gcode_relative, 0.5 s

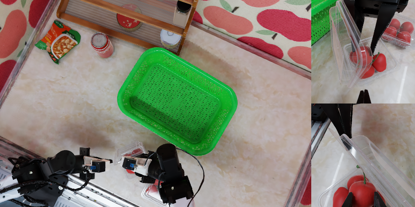R 202 21 72, -16 76 -63, 98 17 -4, 28. L 166 97 83, 36 -74 -57, -90 -44 1, 0. Camera 335 -3 966, 9 4 -100, 43 -90 0

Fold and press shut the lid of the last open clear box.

T1 G91 G1 X0.2 Y-0.4 Z-0.8 A-0.1 B0.0 C-0.1 S0.0
